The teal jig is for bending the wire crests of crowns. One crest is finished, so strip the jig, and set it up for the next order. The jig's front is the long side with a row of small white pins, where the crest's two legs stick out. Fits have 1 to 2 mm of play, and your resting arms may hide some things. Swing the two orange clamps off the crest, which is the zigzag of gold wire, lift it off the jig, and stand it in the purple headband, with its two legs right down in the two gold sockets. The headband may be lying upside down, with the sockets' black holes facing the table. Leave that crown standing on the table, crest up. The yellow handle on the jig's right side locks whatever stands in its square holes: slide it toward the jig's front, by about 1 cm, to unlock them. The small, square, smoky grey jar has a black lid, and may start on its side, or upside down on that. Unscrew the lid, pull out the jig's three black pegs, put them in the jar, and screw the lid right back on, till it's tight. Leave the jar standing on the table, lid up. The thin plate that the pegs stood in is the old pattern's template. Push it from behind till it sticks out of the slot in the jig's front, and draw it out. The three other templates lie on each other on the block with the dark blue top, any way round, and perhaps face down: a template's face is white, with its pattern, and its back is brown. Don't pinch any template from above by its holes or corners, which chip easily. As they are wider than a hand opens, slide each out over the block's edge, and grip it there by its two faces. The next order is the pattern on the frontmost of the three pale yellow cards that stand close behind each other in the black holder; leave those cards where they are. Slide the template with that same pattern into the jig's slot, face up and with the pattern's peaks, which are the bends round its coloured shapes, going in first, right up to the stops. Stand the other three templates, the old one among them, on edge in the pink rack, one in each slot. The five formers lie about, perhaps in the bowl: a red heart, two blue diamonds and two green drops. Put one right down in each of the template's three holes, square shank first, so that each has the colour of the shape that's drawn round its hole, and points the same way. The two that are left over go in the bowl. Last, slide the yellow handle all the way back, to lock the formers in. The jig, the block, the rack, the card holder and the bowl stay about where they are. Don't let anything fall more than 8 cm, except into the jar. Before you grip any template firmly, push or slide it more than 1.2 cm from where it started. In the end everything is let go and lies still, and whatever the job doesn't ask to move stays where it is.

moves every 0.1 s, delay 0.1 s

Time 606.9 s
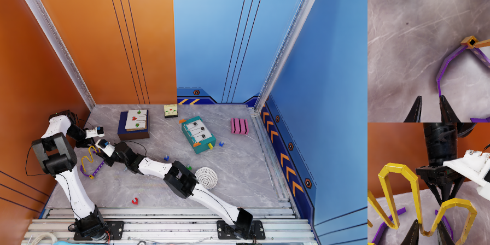C549 R390692373405513529529497596023 L375704389523597509532501405023

R500522500
R500519500
R500517500
R500512500
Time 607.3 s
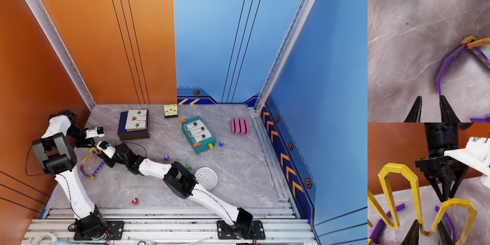C549 R390696373405514529529497596023 L375704389523597509532501405023

R500505500
R501505500
R501505500
R501505500
R500505499
R500505499
R500505499
R501504500
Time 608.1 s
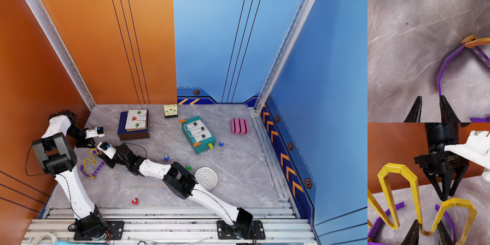C549 R390696373405513529529496596023 L375704389523597509532501405023

R501502500
R500500499
hold
R500496499
R500491499
